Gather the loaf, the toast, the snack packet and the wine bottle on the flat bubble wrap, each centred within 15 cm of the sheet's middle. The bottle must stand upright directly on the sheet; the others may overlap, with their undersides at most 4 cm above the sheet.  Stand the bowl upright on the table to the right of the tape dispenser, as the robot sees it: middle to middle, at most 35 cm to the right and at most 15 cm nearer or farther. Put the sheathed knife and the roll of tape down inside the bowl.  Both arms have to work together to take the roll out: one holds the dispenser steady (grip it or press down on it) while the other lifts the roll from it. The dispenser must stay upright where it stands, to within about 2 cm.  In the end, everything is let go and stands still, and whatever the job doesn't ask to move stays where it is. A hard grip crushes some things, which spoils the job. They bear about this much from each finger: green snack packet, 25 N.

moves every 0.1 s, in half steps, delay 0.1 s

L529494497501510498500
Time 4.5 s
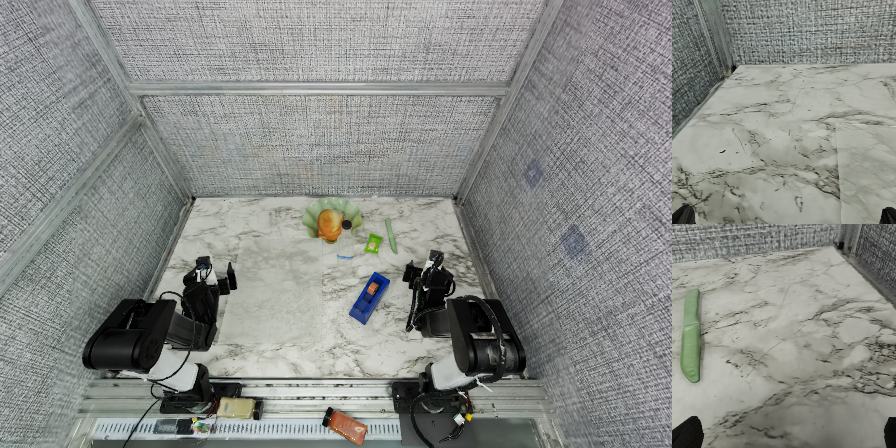C551 R571701373524534591597499474094 L398696370479519596598511519094

L559488493501520498500
L602478487501534496500
L630470481502542494500
L644472478501546492500
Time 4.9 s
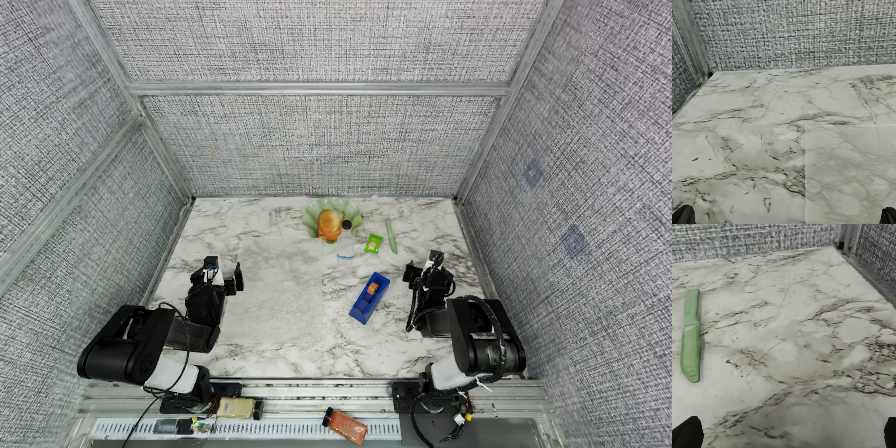C551 R571701373524534591597499474094 L409693369491518598599510508094

L645480476498548493500
L644482478497548492500
L649472482498548493500
L655460484502550490500
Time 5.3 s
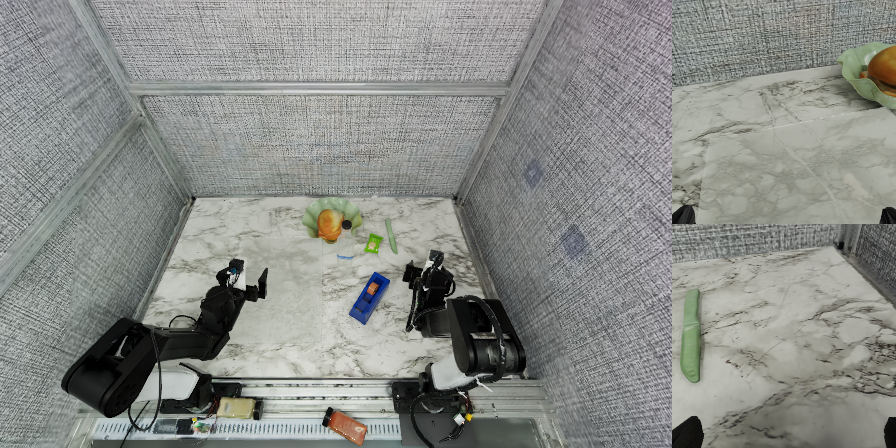C551 R571701373524534591597499474094 L433690365519519596598508480094

L655456484504550489500
L653460483502550490500
L656468482501552492500
L649468482501550492500
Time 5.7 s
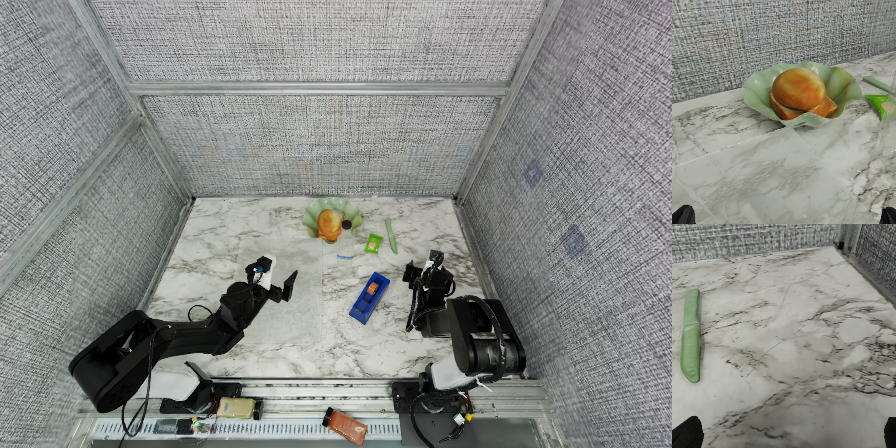C551 R571701373524534591597499474094 L459684363545516588589504454094

L641470481501548492500
L611474482500538494500
L588478485500532494500
L551484490500520496500
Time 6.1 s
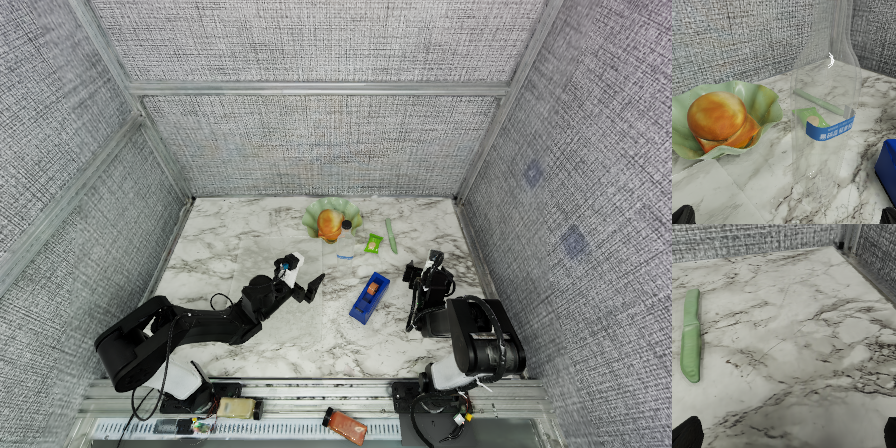C551 R571701373524534591597499474094 L480680361564514575576502435094

L528492494500512496500
L515494495499506497500
L512494498
L510492497
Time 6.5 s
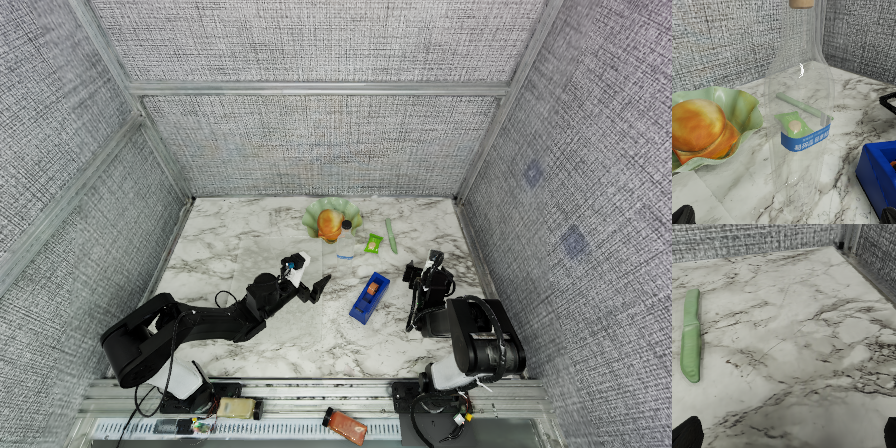C551 R571701373524534591597499474094 L483680360568514572572502431094

L509492499
L509492499
L506492500
L504496500
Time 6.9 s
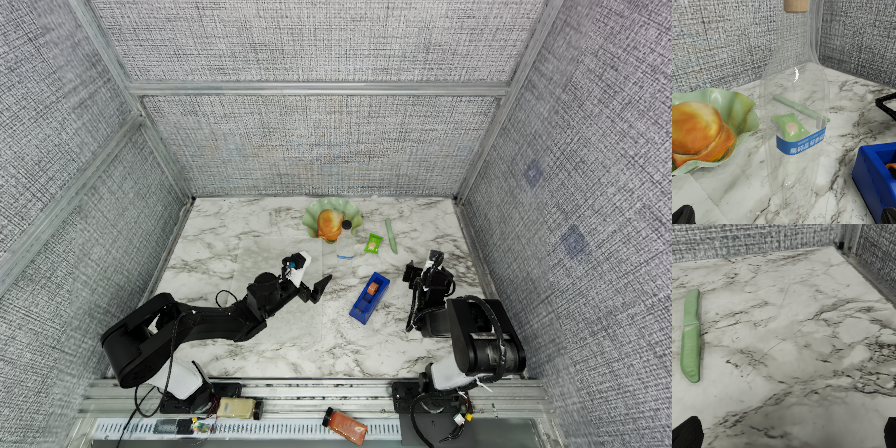C551 R571701373524534591597499474094 L484679360569513571572501430094

hold
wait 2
L518504520
L539506537
L561508559500500500495
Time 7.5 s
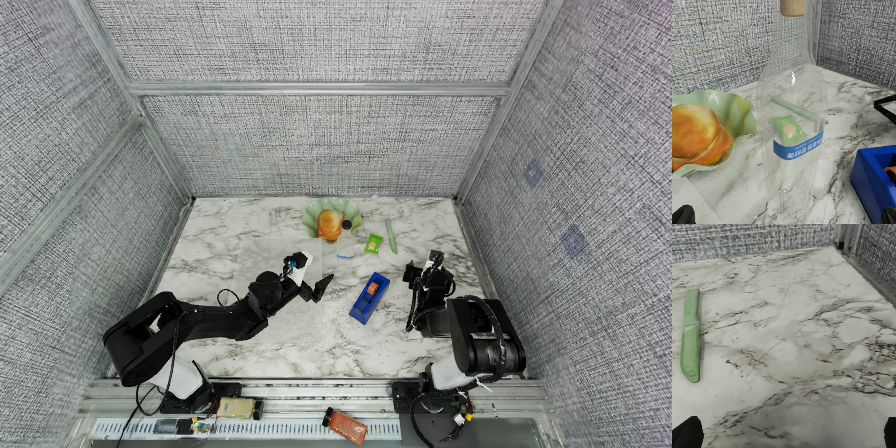C551 R571701373524534591597499474094 L486679361569513571571501430094

L569506566501500498495
L569504566503500499495
L566506563
L552508549
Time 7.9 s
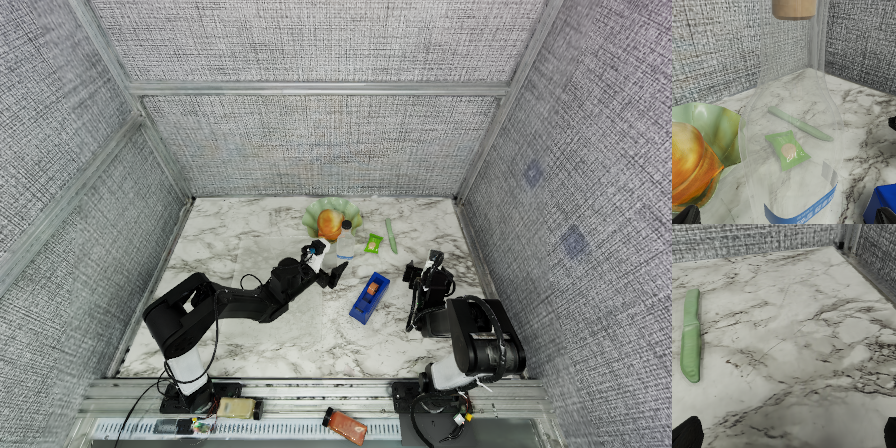C551 R571701373524534591597499474094 L498681372570513571571501430088

L539508537
L525510525
L518510520
L510510513
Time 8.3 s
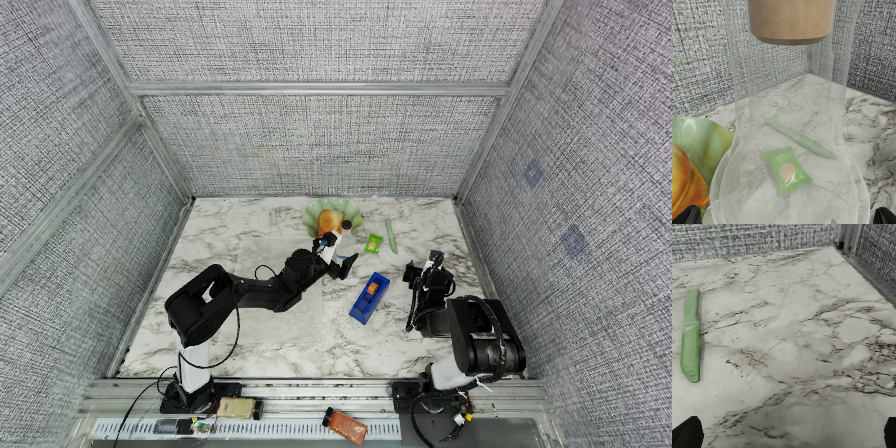C551 R571701373524534591597499474094 L505681379570512571571501430088

L504510506
L499508502
L499506502
L499506502499498502494
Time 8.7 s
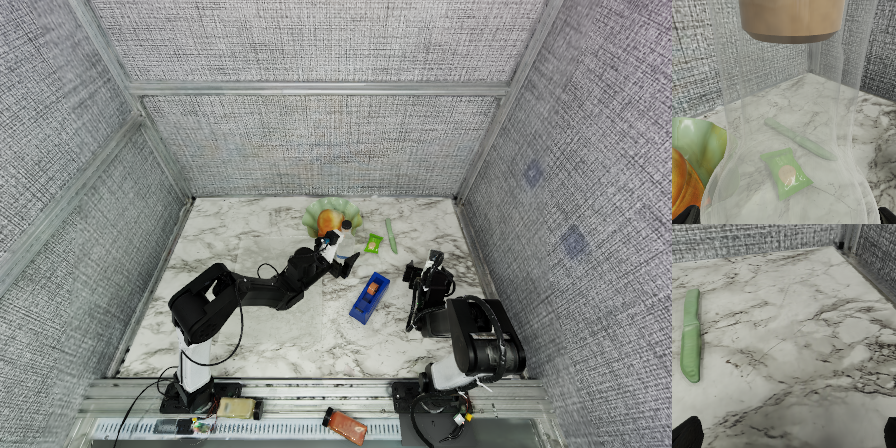C551 R571701373524534591597499474094 L506682380570512571571501430088

L499506502500498500494
L499506502500498500488
L499504502500498500488
L499498502500500500488
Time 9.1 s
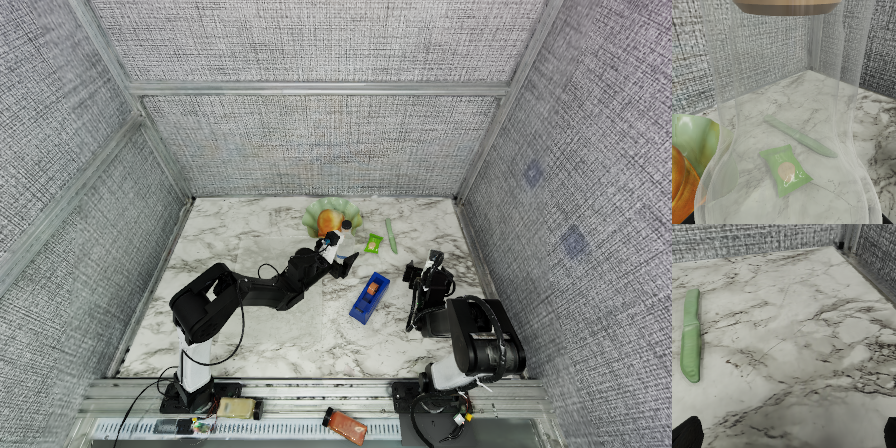C551 R571701373524534591597499474094 L506683380570513570571501430075

L499494502501500498488
L499494502501500498488
L499494502501500498488
L499496502501500498494
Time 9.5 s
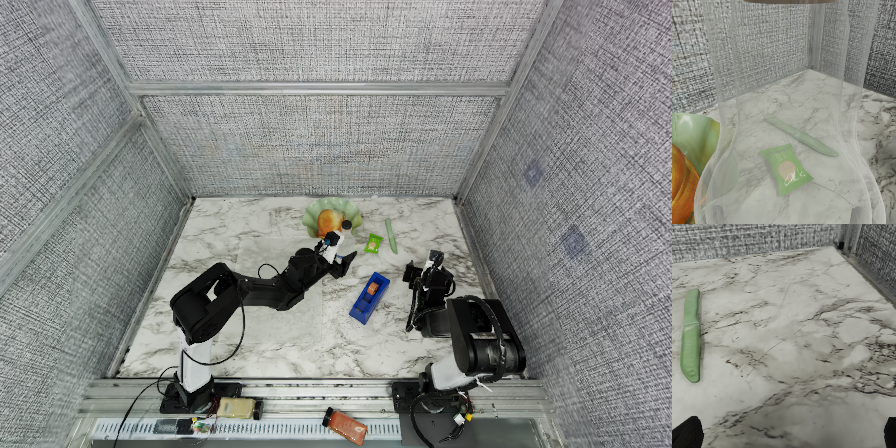C551 R571701373524534591597499474094 L506683380570514571571501430065

L499496502501500498494
L499496502501500498494
L500496500501500498504
L500468500
L500442500
L500426500
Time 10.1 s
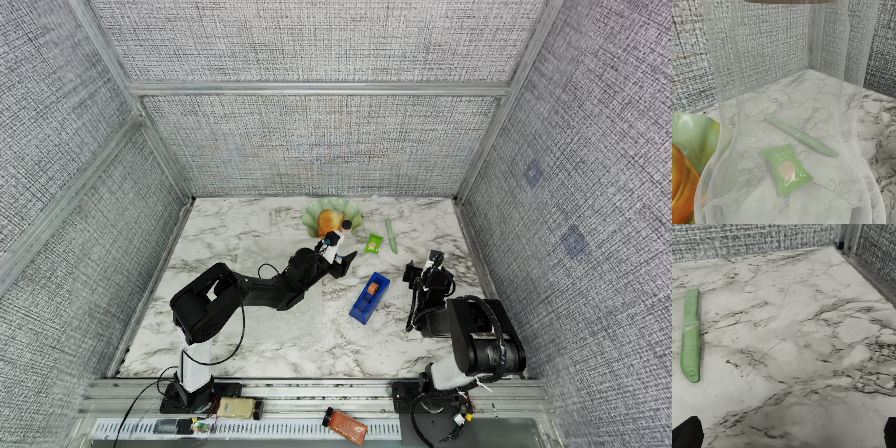C551 R571701373524534591597499474094 L506683380569514570571501430065

L497410497
L497410497507500494500
L497412497510500491500
L501412498514500486500
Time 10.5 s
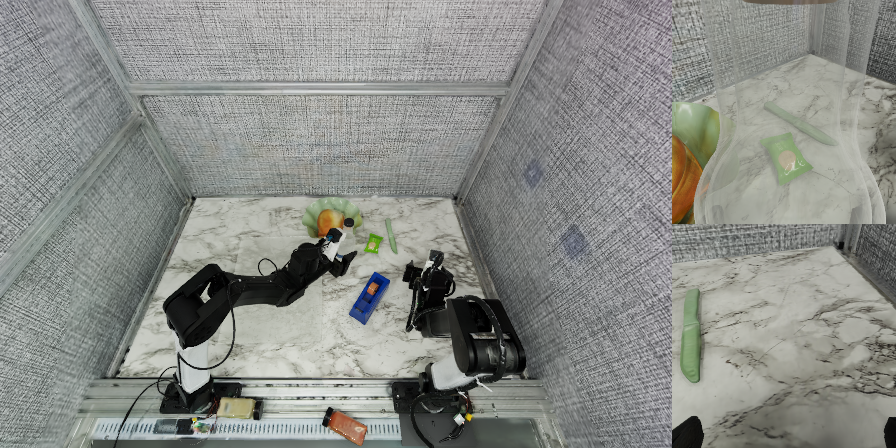C551 R571701373524534591597499474094 L506683380568522569571500430065

L500412500517500485500
L500412500517500485500
L500410500517500485500
L500412500517500485500
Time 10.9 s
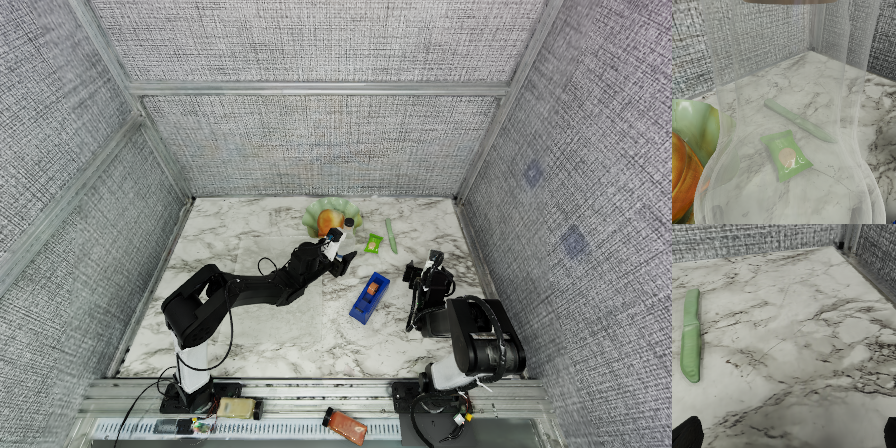C551 R571701373524534591597499474094 L506683379568524569571500430065

L501416503517500483500
L503430503515500484500
L505454504511500487500
L504478501507500492500
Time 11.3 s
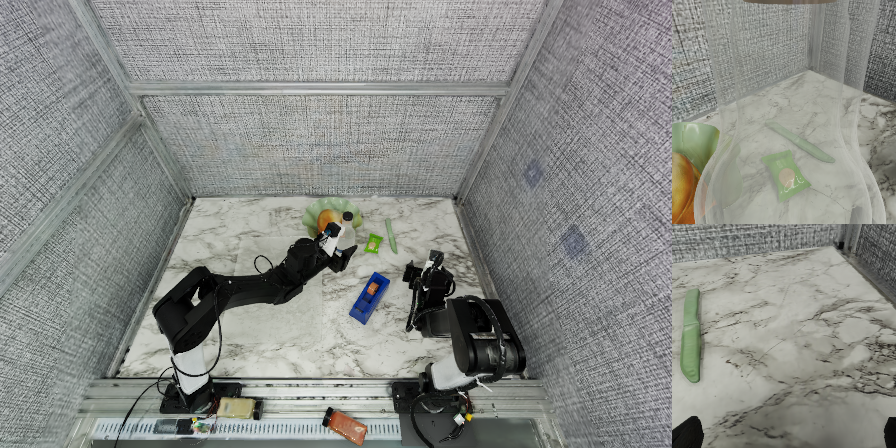C551 R571701373524534591597499474094 L506674379569517570571500430065

L501496503
hold
L500508500
L500510500
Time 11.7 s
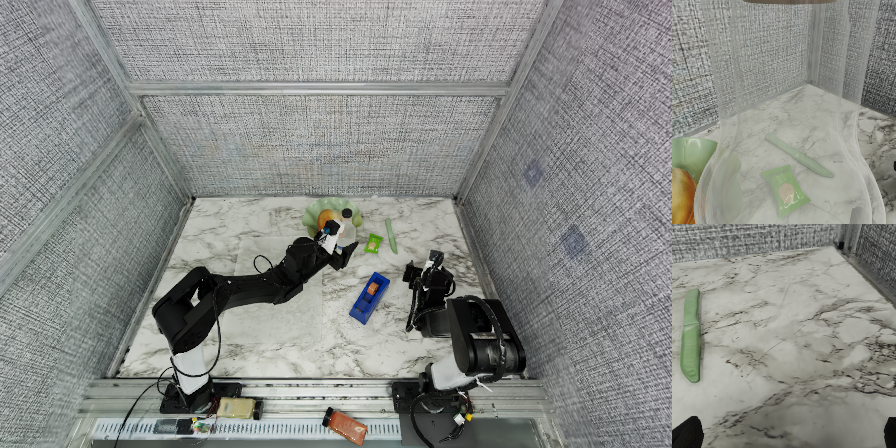C551 R571701373524534591597499474094 L506671380570513571571500430065

L500512500
L500512500
L500514500
L500514500
L500512500
L500512500
L500512500
L500512500
L500512500
L500512500
R481480510493502502500 L469512503499494504500
R463458522485502505500 L440512504499486504500
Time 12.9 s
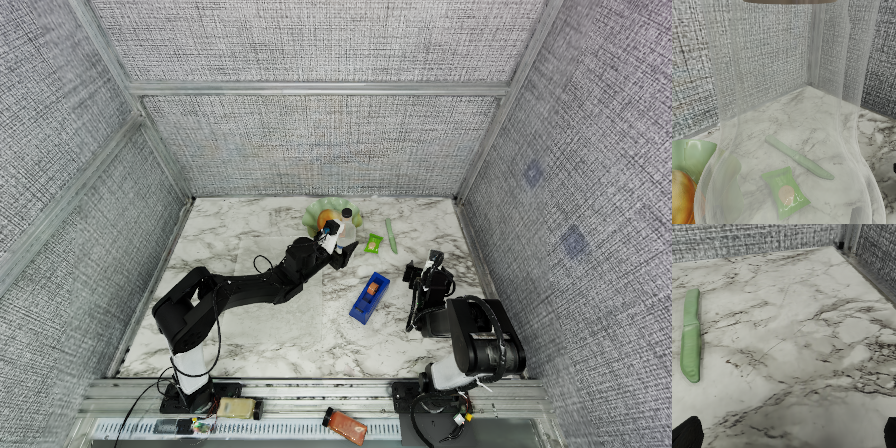C551 R571701373524535590597499474094 L506670380570512571571500430065

R434426543475506509500 L399510505497478503500
R417412553465510512500 L364490511500470500500
R400452551447514515500 L344460518507464494500
R398502541429518515500 L344446518512462492500
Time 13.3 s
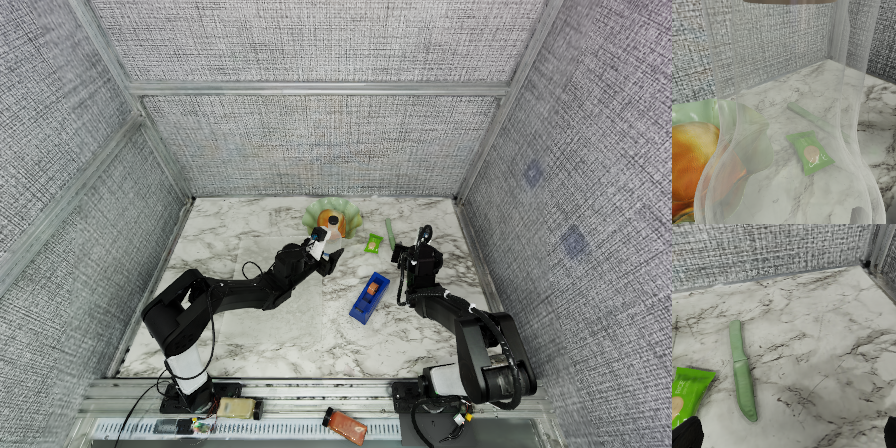C551 R558684384520540590597503477094 L492679380562520576577501436065

R401572532419522513492 L350450514512464492500
R407614523420522511492 L354462511509466495500
R426632507431520507488 L354474509506466496500
R438626504443520508492 L353478508506466496500
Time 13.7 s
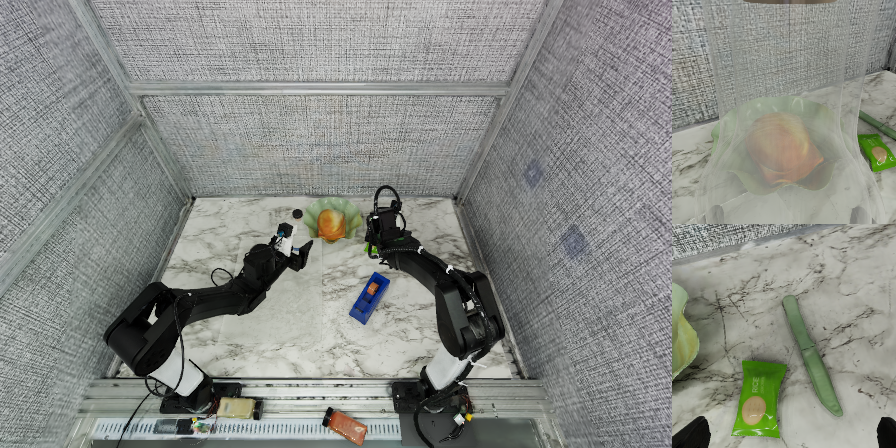C551 R538689396518567572596504472085 L468674383547516587588501453065

R455592499461516506492 L353482506505468498500
R462564502474512507495 L356484505505468498500
R477532497485508505500 L360482505505470498500
R486510497492506503500 L366486503504472500500
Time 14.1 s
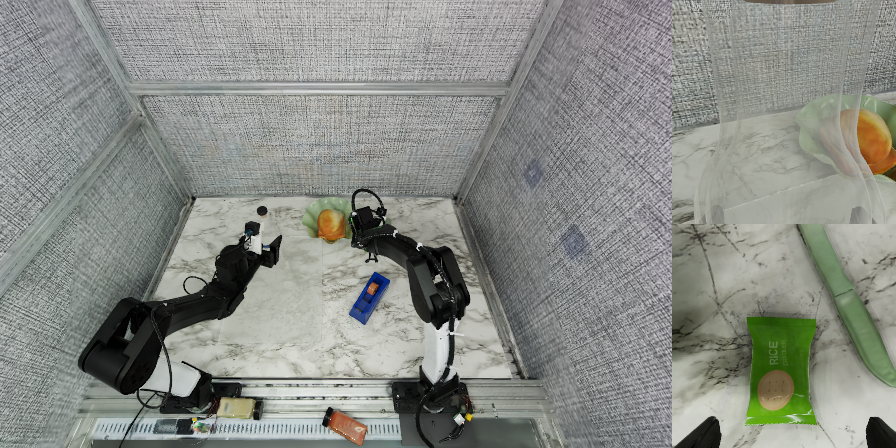C551 R530705398521581555594499466075 L442674385528515595596501472065

R493500495 L392498500503478499500
R493498497 L415512497503484499500
R492496499 L457528494502494501500
R491496501 L485536494
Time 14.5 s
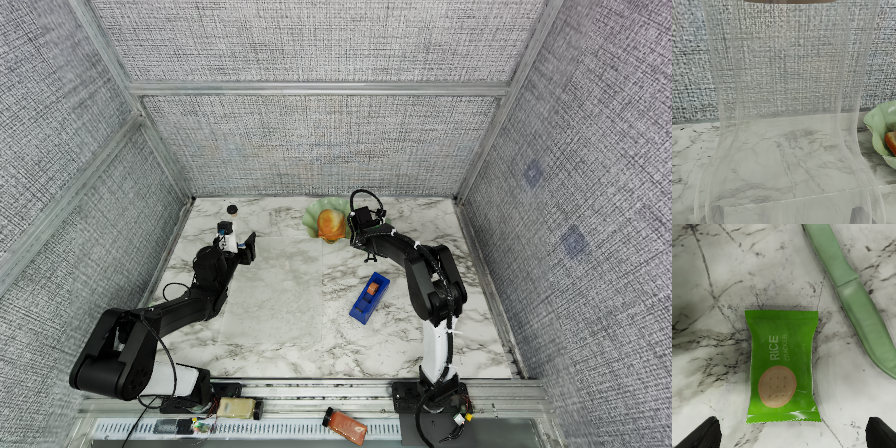C551 R530706398521582553593499464075 L423675386512515598599500487065

R491498501 L501534496
R496502499 L505530498
R501506496 L501512496
R503504499 L501500498506502500500
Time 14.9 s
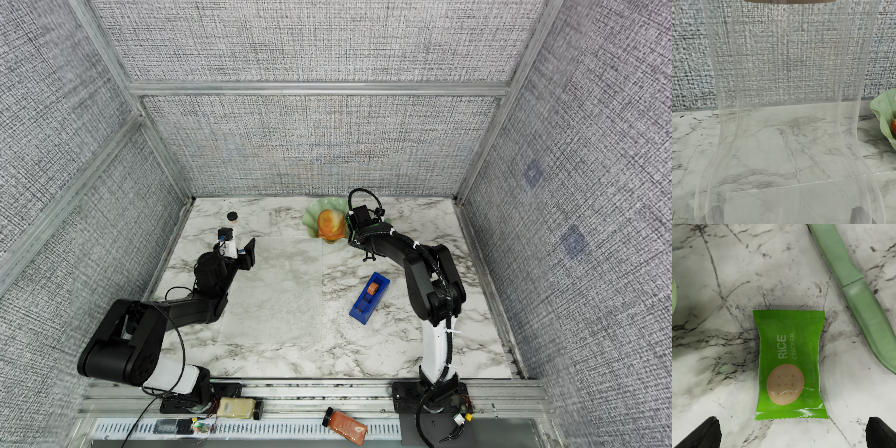C551 R529705398521583553593500464075 L422681386513516598599500487065

L501494498506502500507
hold
L500506496
L500510496
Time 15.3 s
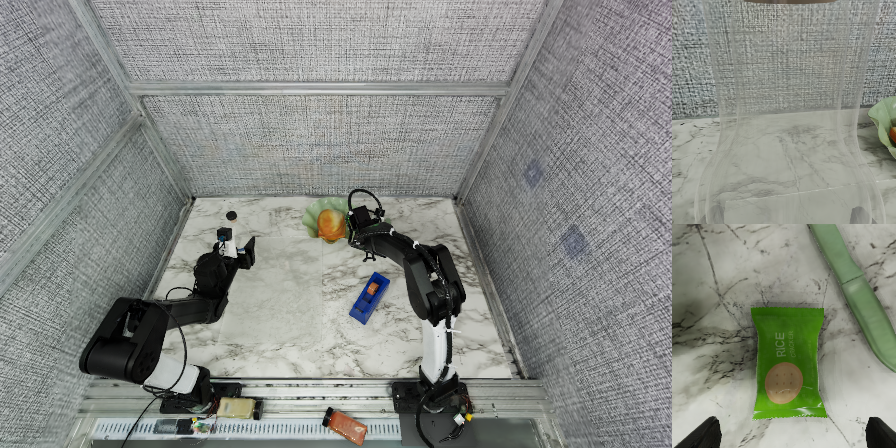C551 R529706397521583552593499464075 L423679386513512598599500487065

L499510497
L498508499497502501514
hold
L500512500495500502496
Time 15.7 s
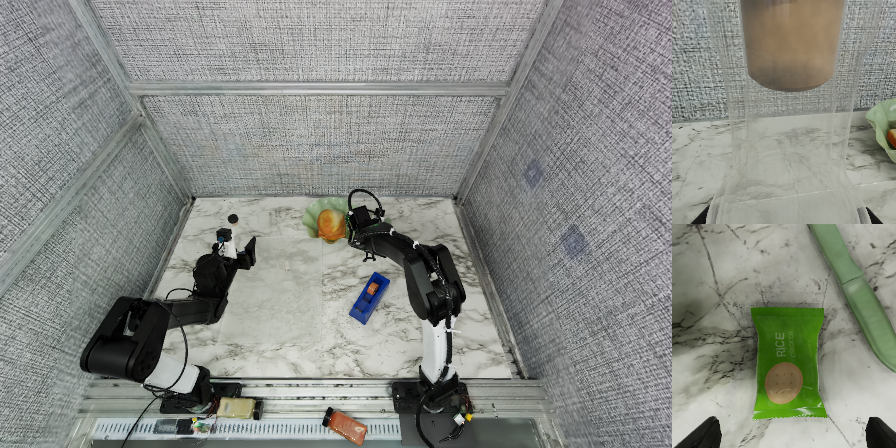C551 R529706397521583552593499464075 L423678386514508599599500486073

L501534498486500503489
L501540498481500503494
L501540498481500503500
L501540498481500503500
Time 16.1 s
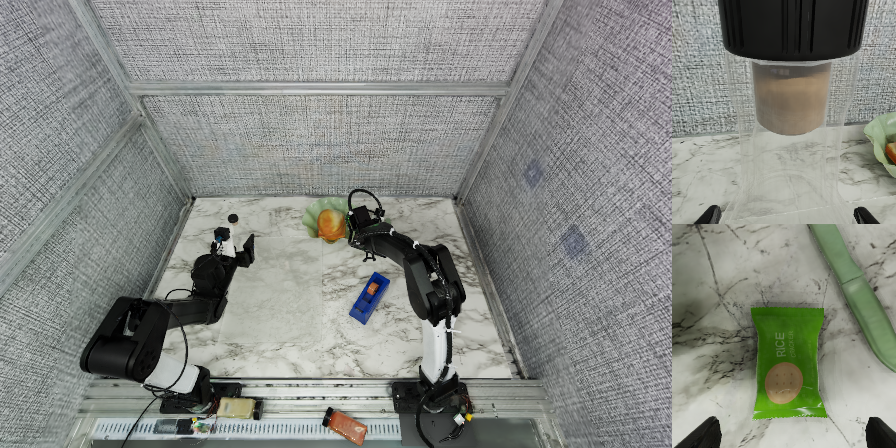C551 R529706397521583552593499464075 L423676386515505599599500485067

L499534497484500502500
L501524498488500502521
L501514498493498502521
L500506500497500501511
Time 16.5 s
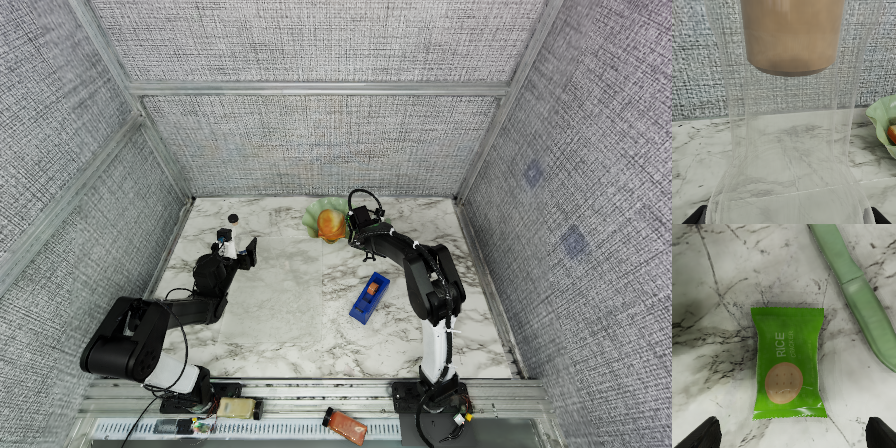C551 R529706397521583552593499464075 L423680386514512598599501485082

hold
L497494501
L500494500
L497486471
L491480441
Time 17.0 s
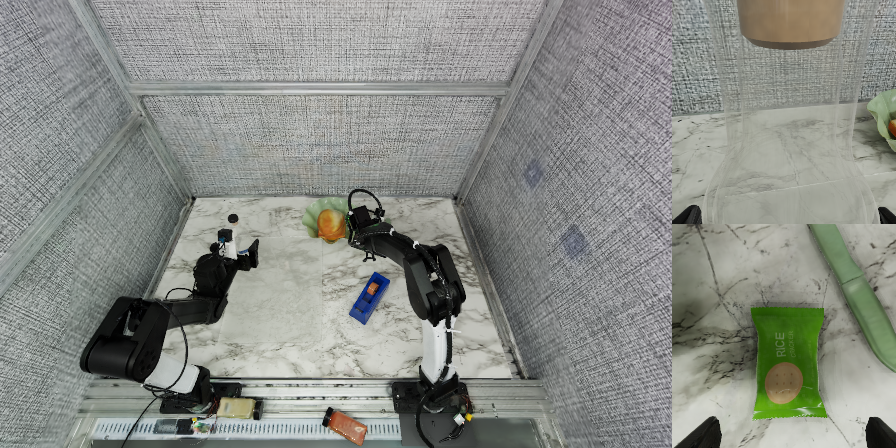C551 R529706398521583552593499464075 L423681386514514598599501485087

L480476408501496498506
L470490391496494500506
L431508402485478500500
L395526417474464500500
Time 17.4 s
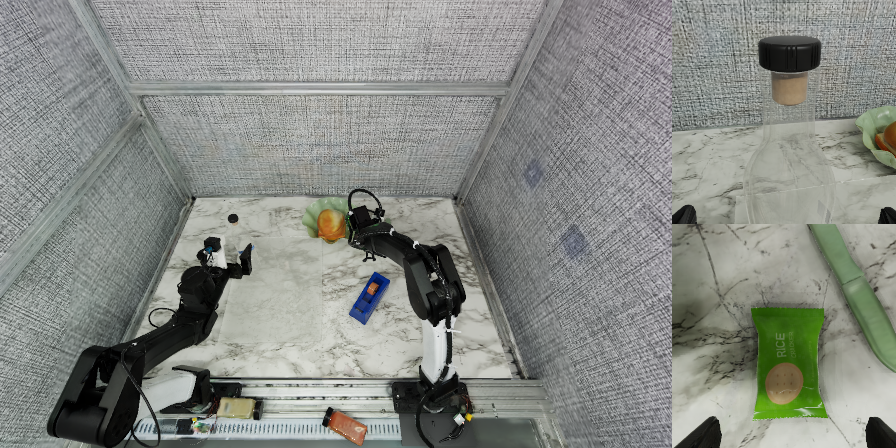C551 R529706398521583552593499464075 L420670372513505599599501486093

L368544437466452499500
L366562447458450496500
L395568461459460495500
L419554470465468495500
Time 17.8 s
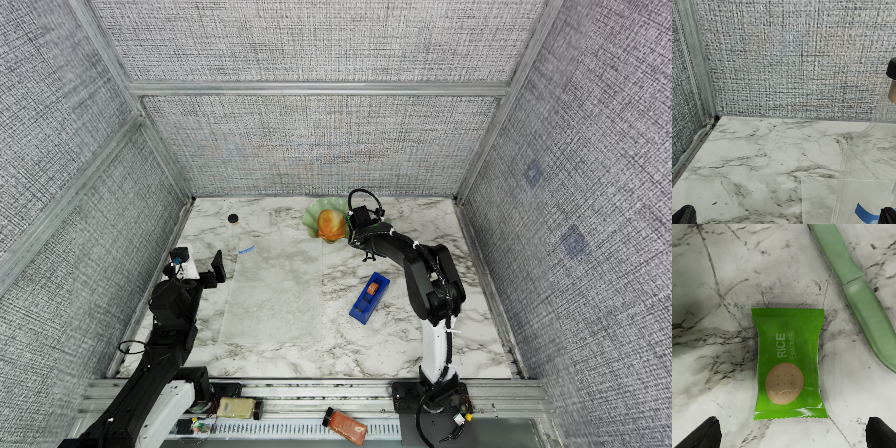C551 R529706398521583552593499464075 L400667361489510599599501511093

L456538480476482495500
L478526489484492496500
L493520497491496496500
L496512499495498496500
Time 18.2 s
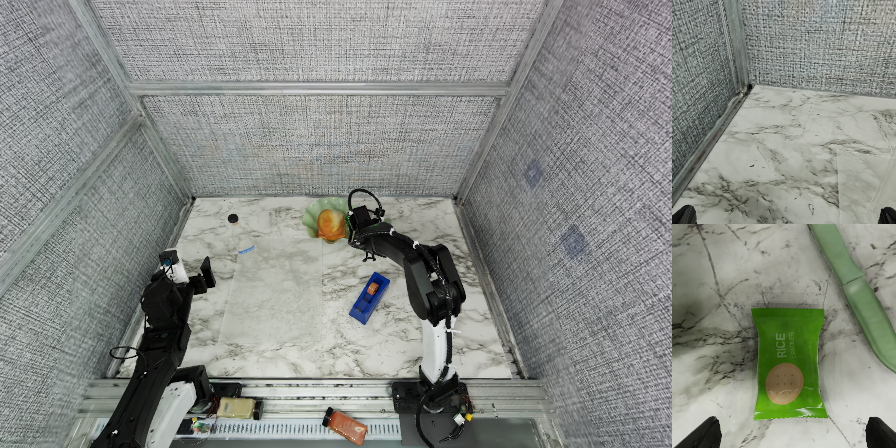C551 R529706398521583552593499464075 L392671358480521596598502520093

L497506501
L497506501
L497504501
hold
